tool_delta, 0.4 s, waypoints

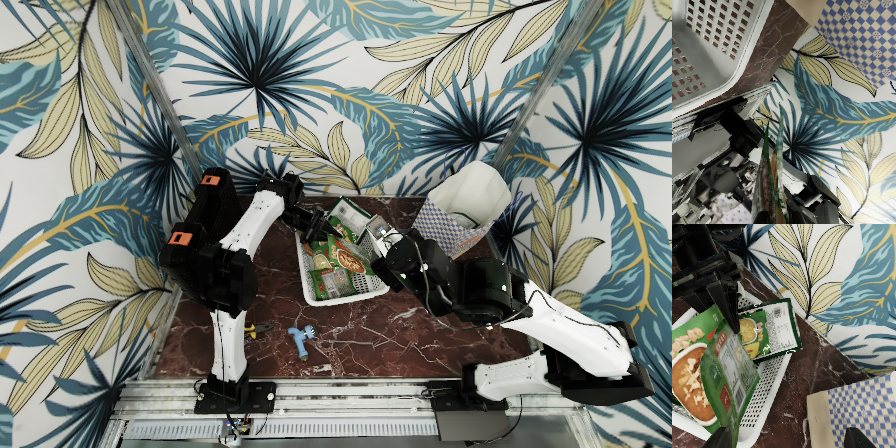R 118 478 328, -25 48 84, 74 -46 49, 59. L 16 626 451, 88 41 -23, 46 -69 55, 9. Camera 880, 2 78 62, 100 -2 0

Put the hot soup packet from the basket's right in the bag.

R494474490505499482501 L480503492494492483491
